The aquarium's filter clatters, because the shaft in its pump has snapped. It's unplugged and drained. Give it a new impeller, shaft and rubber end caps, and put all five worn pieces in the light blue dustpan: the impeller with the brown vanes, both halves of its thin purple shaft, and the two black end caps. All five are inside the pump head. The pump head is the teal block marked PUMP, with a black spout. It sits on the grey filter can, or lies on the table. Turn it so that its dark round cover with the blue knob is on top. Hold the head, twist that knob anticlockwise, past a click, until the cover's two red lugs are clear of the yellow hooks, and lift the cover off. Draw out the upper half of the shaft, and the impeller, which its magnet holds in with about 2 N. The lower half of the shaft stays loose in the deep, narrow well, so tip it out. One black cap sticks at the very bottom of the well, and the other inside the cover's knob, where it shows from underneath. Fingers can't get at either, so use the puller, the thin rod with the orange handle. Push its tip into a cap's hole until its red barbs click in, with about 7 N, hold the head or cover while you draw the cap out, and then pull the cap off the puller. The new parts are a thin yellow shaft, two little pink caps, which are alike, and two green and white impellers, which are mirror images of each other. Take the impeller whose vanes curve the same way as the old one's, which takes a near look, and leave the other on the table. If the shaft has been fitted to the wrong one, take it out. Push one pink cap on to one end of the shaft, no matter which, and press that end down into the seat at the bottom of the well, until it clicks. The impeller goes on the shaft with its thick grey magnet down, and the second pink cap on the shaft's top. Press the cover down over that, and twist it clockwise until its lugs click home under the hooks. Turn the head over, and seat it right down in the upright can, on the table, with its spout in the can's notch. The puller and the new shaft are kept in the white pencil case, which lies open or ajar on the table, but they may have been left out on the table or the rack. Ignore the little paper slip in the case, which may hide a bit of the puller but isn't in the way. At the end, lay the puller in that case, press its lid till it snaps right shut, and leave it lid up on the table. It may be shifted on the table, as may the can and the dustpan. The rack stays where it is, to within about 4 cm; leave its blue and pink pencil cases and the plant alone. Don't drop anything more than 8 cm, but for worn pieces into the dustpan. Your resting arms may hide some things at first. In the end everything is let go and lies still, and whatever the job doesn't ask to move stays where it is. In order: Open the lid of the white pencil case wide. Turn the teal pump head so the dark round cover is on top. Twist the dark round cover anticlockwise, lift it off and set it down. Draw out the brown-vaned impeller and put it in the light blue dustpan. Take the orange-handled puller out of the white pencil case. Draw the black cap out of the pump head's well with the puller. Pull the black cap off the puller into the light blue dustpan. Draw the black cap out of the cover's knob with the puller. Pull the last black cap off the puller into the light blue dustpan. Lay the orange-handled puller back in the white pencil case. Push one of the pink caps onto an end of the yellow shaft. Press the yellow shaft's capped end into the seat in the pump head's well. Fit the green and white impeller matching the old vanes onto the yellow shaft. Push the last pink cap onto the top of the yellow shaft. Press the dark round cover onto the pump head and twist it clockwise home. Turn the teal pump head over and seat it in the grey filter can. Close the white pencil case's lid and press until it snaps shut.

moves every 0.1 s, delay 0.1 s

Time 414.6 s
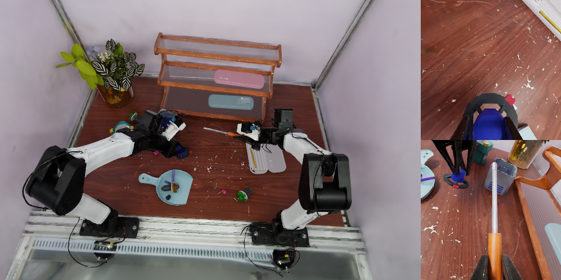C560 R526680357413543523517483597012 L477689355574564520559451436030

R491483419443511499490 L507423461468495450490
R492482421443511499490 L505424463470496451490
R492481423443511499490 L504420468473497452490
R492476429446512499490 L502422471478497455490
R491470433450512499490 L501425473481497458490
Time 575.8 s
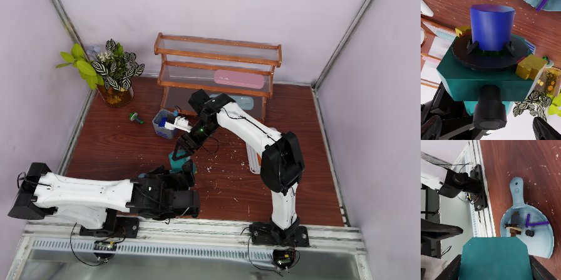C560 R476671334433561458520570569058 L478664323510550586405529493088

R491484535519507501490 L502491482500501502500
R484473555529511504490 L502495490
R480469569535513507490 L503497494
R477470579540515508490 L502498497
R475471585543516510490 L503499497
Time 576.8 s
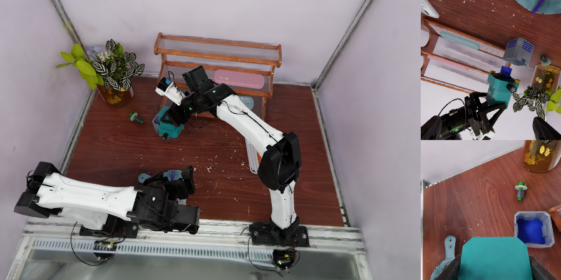C560 R464660373423561521536514592058 L478661319509550586404528494088

R491514541520508505490
R496511526514505504490
R498503521512504504490
R498492521513504505490
R497485522513504505490
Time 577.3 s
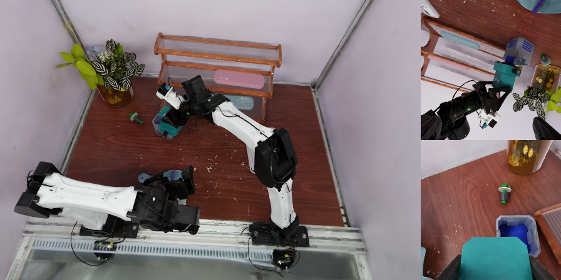C560 R463670377425561526539509591058 L478661319509550586404528494088

R497484522513504505490
R497484522513504505490
R497484522513504505490
R497484522513504505490
R497485520512504505490
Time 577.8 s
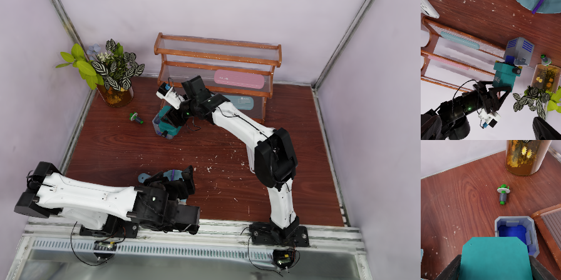C560 R463670378425560529540507591058 L478661319509550586404528494088

R497487516510503505490
R497488512508502504490
R496488508506500504490
R496489504504500504490
R497491502503500503490
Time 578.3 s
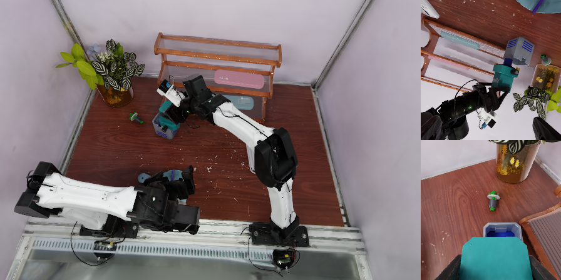C560 R463668382425556535543501590058 L478661319509550586404528494088

R498494500
R500497499
R500498498
R501499498
R501498498
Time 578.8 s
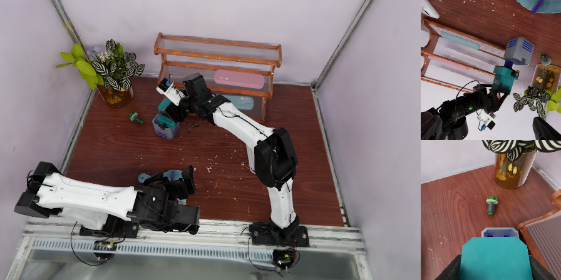C560 R462667383424554536543500590058 L478661319509550586404528494088

R501498498
R501498499
R501497499
R501497499
R500497499
R500497499
R501497499
R501497499
R499499501
R496500503499500500490
R491503509
R486505514
R480508520
R478516522
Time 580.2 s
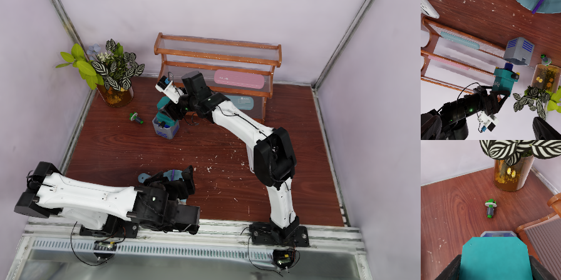C560 R459664387423552538543498590058 L478661319509550586404528494088

R481523520497501498490
R483525516497501498490
R489525510497500498490
R491524506
R494522503
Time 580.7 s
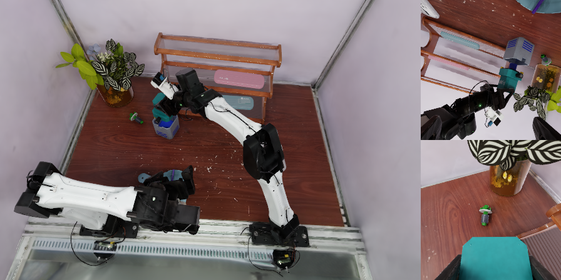C560 R456669391424553537543499590058 L478661319509550586404528494088

R495521502498500499490
R495521502
R495520502
R495518503
R494517503
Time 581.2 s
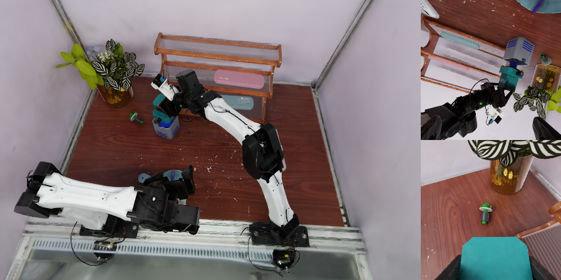C560 R456670391424553537543499590058 L478661319509550586404528494088

R494517503
R494517503
R495516502
R496512501
R497505500
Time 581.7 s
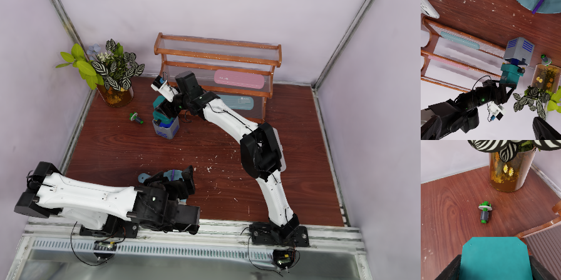C560 R455675392424555536543500590058 L478661319509550586404528494088

R498498499
R498496499
R499496499
R500497500
R501497500
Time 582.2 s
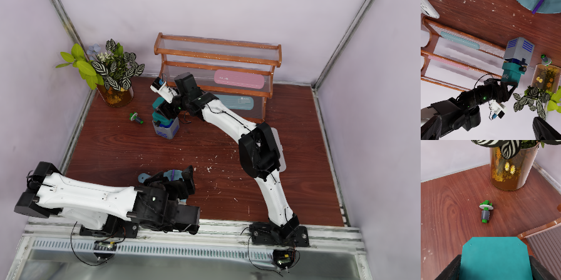C560 R454675392424554536543500590058 L478661319509550586404528494088

R501497500
R501497500
R501497500
R501498500
R501498500
R501498500
R501498500
R501498500
R501498500
R501498500
R501498500
R501499501
R500500501
R500502501
R500504501
R500507501
R500510501
R500511501
R501512501
R500513501
R500511501
R500512501
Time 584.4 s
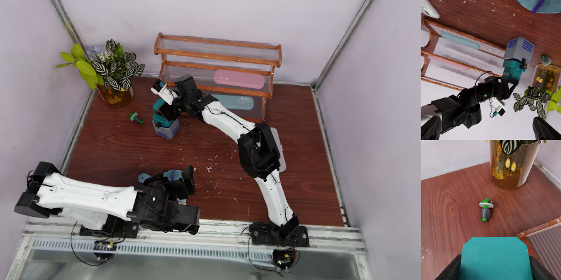C560 R454677392424554536543500590058 L478661319509550586404528494088

R500513501
R500513501
R500513502
R500515501
R500514501
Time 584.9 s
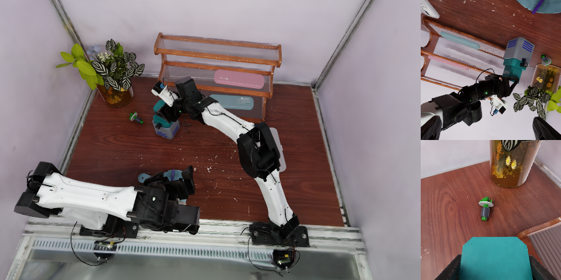C560 R454679392424554536543500590058 L478661319509550586404528494088

R501516501499500499490
R501517500498500498490
R501517500498500498490
R502519500497500497490
R503522499497500496490
R503523499496500496490
R504526498496501496490
R504529498495501495490
R504529498495501495490
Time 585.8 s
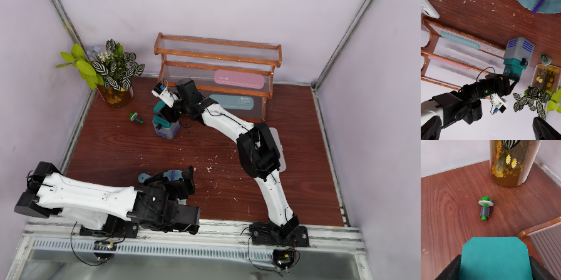C560 R455681392424554536543500590058 L478661319509550586404528494088

R504529497495500495490
R505532497494500494490
R505532497494500494490
R506535496493501493490
R506538495492501492490
R506538495492501492490
R507540495492500492490
R507540494492500492490
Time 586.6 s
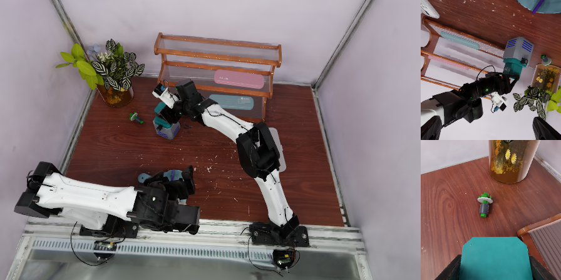C560 R455683391425556536544501590058 L478661319509550586404528494088

R507538494492500493490
R507538494492500493490
R508541493492500492490
R508541493492500492490
R509544492491500491490
R509547492490500491490
R509547491490500491490
R510550491490501490490
R511553490489501490490
R511554490489501489490
R511553490489501489490
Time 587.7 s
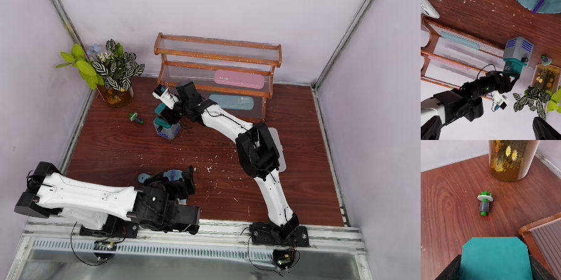C560 R455683391425556536544501590058 L478661319509550586404528494088

R512553490489501489490
R512553490489501489490
R511553490489501489490
R500500500500500500490
R500500500
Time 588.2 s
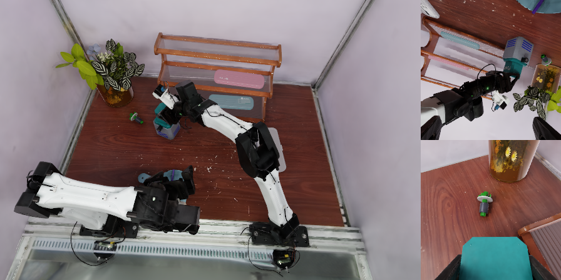C560 R455683392425555536544500590058 L478661319509550586404528494088

R500502500
R500502500
R500502500500500500531
R500502500500500500531
R500503500499500499527
R501504499
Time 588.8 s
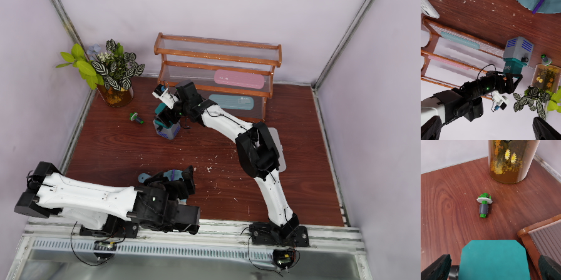C560 R455683392425554537544500590087 L478661319509550586404528494088

R502505498
R502505498
R501504499
R501504499
R501503499
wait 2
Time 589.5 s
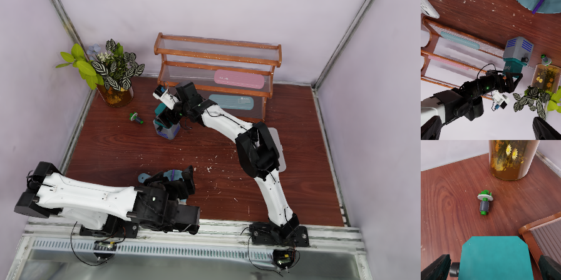C560 R455684391426556536544501590087 L478661319509550586404528494088

R503497499
R506494497
R516488492
R526481487
R535471482500499501500
R539457483502499503500
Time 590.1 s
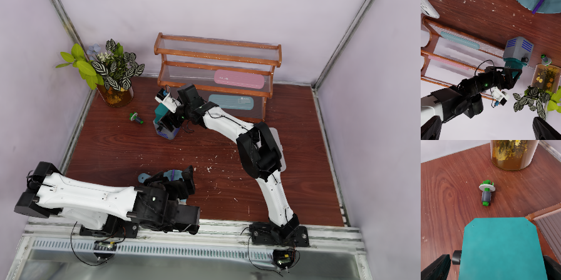C560 R462685387428560534545503589087 L478661319509550586404528494088

R545457483499500504500
R550469481495501503500
R560489479487504500500
R568504478481506499500
R574512477477508498500
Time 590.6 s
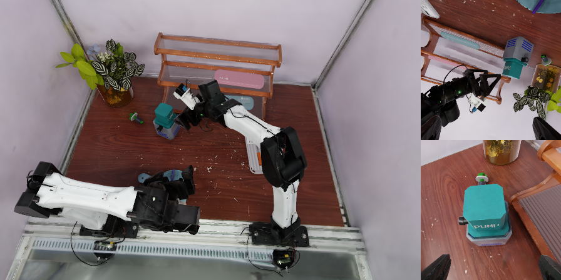C560 R481678384430562534551510586087 L478661319509550586404528494088

R577514475476509499500
R577513474475510499500
R576513472475509499500
R574512471475509499500
R574514469475508499500
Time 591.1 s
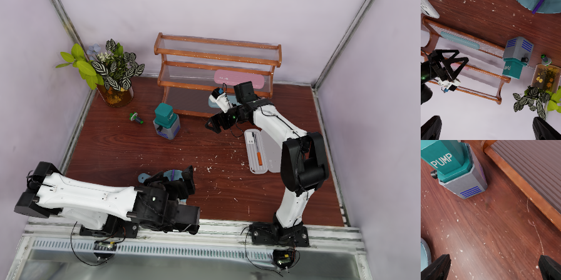C560 R517687379439575525568533565087 L478661319509550586404528494088

R573514467475508500500
R572513467475508500500
R571514467475508500500
R569515468474508500500
R568516472474508500500
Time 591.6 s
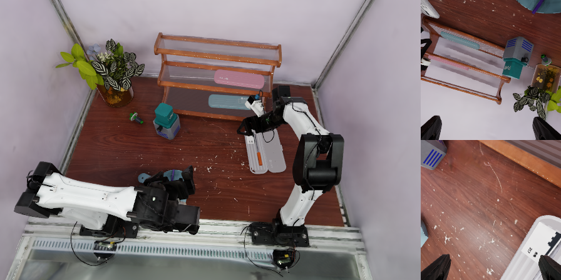C560 R546692374444582515578545542087 L478661319509550586404528494088

R567516473474508501500
R565515474475508500500
R562514475476508500500
R550511478479506500500
R541508481482505501500
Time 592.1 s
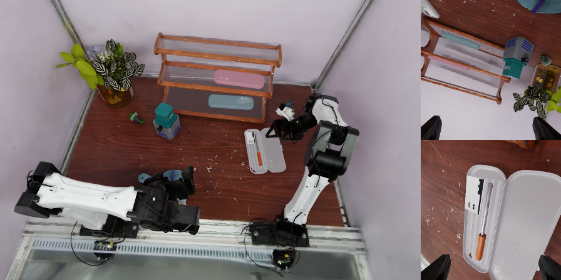C560 R576700371447585504584552515087 L478661319509550586404528494088

R525504484487503502500
R514501486491502502500
R503498486493500503500
R498497488495499503500
R496497489495499503500
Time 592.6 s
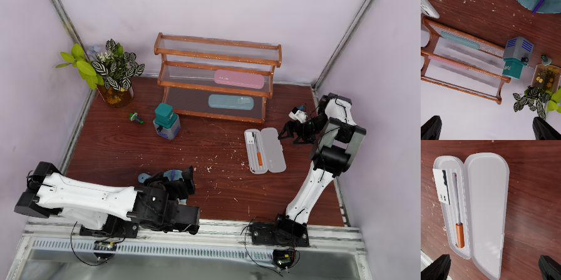C560 R584702370448585501585552508087 L478661319509550586404528494088

R495498488495499503500
R495498488495499503500
R496498489495499503500
R496498490496499503500
R497498493497499502500
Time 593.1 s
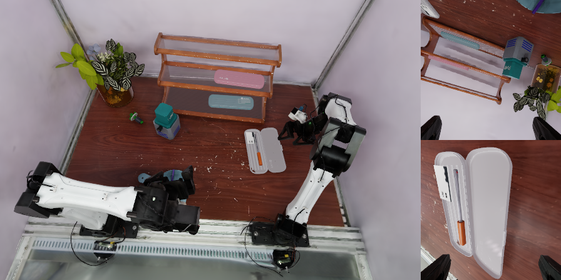C560 R583702368446584497584554507087 L478661319509550586404528494088

R498499496
R499499498
hold
hold
hold
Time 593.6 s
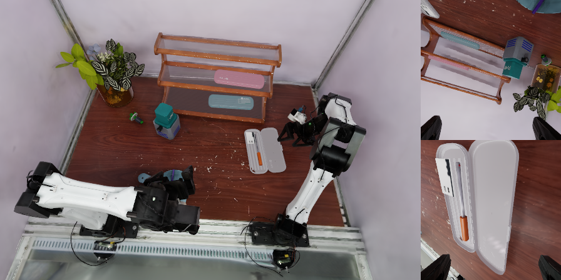C560 R583701367446584496583555507087 L478661319509550586404528494088

hold
R499503502501501500500
R498506504502501500500
R496511504
R493516504
R491518503
R490519504
R487519505
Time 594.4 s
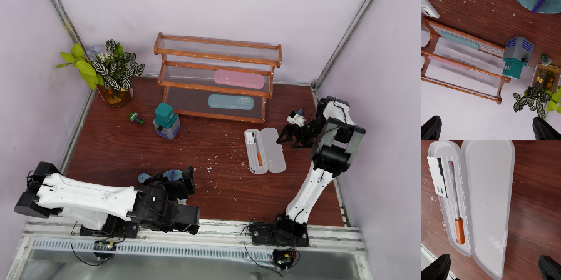C560 R582706366446584496584555506087 L478661319509550586404528494088

R486518505503502500500
R485514505502502500500
R484510504502502500500
R483504506503502500500
R479503504503501500500
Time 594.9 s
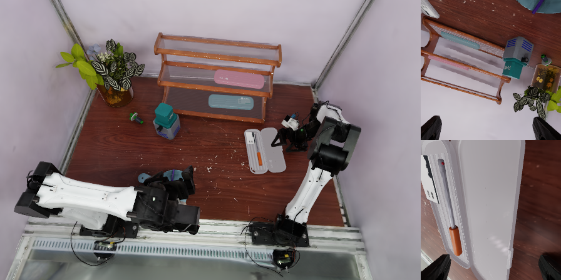C560 R578710366445584496583555504087 L478661319509550586404528494088

R477502501
R477501500501500500500
R481497499
R485493499500501501500
R488488498
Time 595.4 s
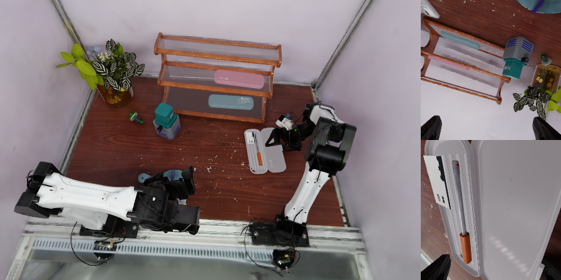C560 R572710365445583495583555505087 L478661319509550586404528494088

R490482498
R487474498
R484467498501501500500
R480462500
R477461502503502500500
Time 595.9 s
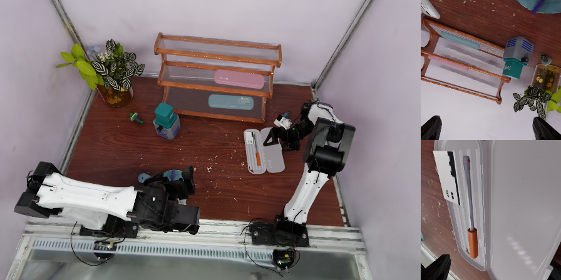C560 R568706364445583493583555504087 L478661319509550586404528494088

R475463503504503500500
R474465502504503501500
R471469503504503501500
R470473503504503501500
R467477504504503501500
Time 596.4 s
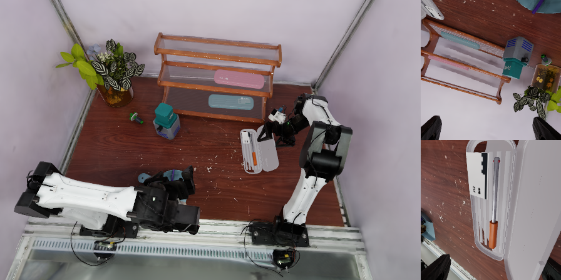C560 R560698364446584494584554504087 L478661319509550586404528494088

R466481504505503501500
R466488505506503502500
R467494505506503502500
R468499503505502502500
R469502502504501501500
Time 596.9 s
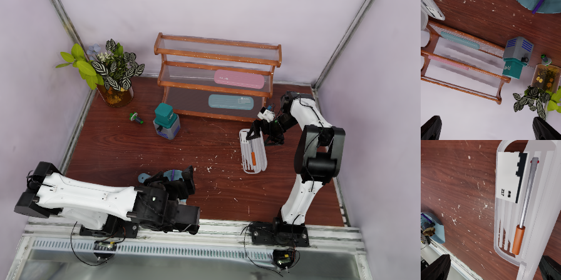C560 R548696364446584493584555504087 L478661319509550586404528494088

R477494502505501501500
R484485503506501501500
R491483505506501502500
R494484505507501502500
R494487505506501502500
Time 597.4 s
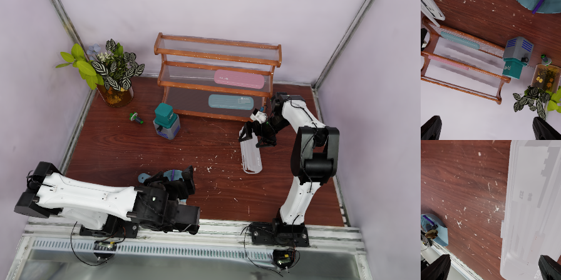C560 R543697363446584492584555504087 L478661319509550586404528494088

R495487505506501501500
R495487505506501501500
R495487504506500501500
R495489504506500501500
R496494504504500501500
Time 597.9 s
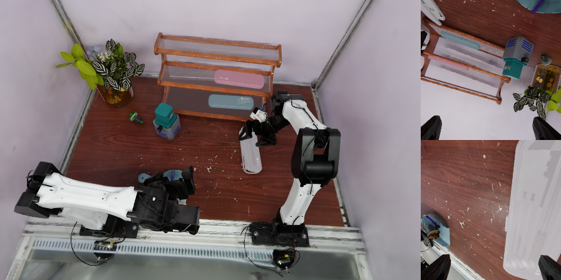C560 R542694363446584496584555505087 L478661319509550586404528494088

R498500503
R500503501
R500503500
R501503499
R501503498
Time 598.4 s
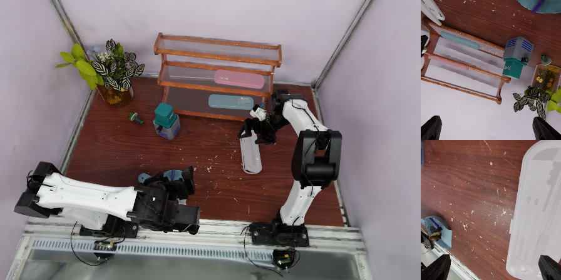C560 R541693364445584498583555506087 L478661319509550586404528494088

R501503498
R500502499
R500502500
R500501500
R495503501500501500500
R490504503
R482507503
R477509503501501501500
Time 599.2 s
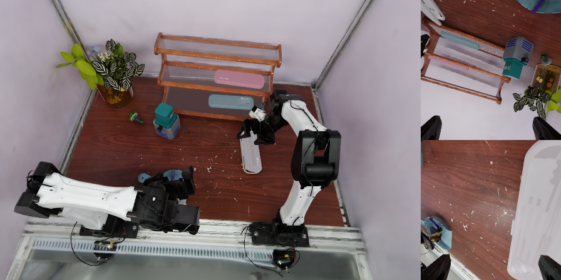C560 R539694365445584498583555506087 L478661319509550586404528494088

R482515502
R488518502
R494518504501501500500
R495519505
R496521503
